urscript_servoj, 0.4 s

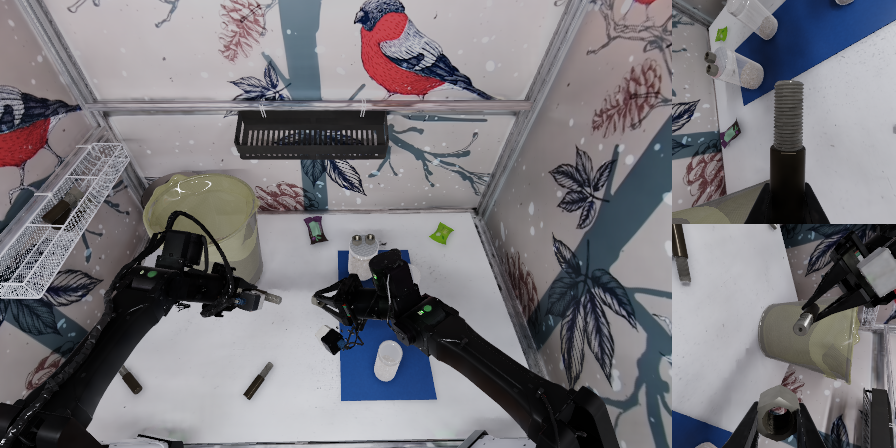R joints 35 78 59 -13 -30 -99, 281 -6 246, 31 84 -45, 30 36 88, 27. L joints -9 79 69 -49 34 97, 314 157 222, 33 -62 -71, -79 23 -57, 21. Camera -83 -33 894, 67 0 -75, 0 -100 0
servoj([0.6156, 1.3613, 1.0252, -0.2268, -0.5222, -1.7285]) # right
rq_move(183) # right
servoj([-0.1634, 1.3818, 1.2122, -0.8599, 0.5989, 1.6865]) # left
rq_move(198) # left

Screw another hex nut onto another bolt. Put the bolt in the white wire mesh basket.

servoj([0.7046, 1.4376, 0.9978, 0.0532, -0.6460, -2.0679]) # right
rq_move(255) # right
servoj([-0.1604, 1.3564, 1.2465, -0.8812, 0.6752, 1.7239]) # left
rq_move(255) # left
